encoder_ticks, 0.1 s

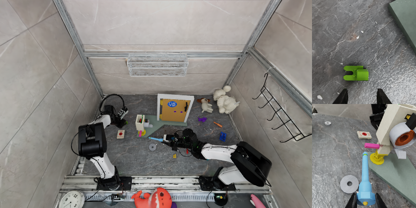R joints 44 83 25 35 -26 -25, 222 10 126, 29 89 -36, 95 -21 25, 24. L joints 10 104 61 -25 20 40, 404 315 53, 43 -29 -86, -56 -83 0, 36. Camera -120 63 901, 64 0 -77, 0 -100 0
2554,2994,2331,2448,1755,1761,24,2160,3230,2748,1766,2281,2505,36

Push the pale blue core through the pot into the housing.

2461,3008,2369,2435,1586,1658,0,2160,3230,2748,1766,2281,2505,37
